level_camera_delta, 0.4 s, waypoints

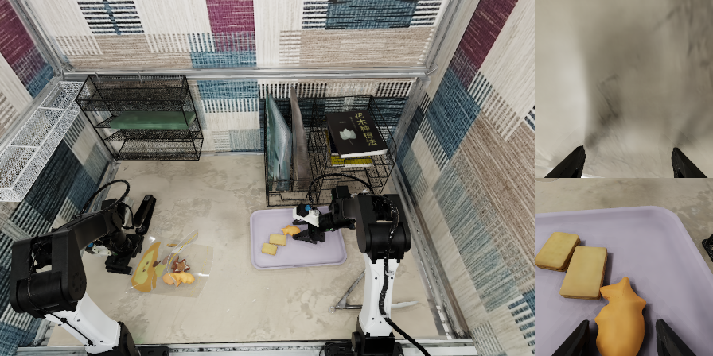R 83 894 502, -85 53 6, 7 1 100, 54. L -443 888 391, -3 100 0, 12 1 99, 70. Camera 909, -1 77 63, 100 2 0

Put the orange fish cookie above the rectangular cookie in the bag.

R499504501500501501446 L500500500500500500501
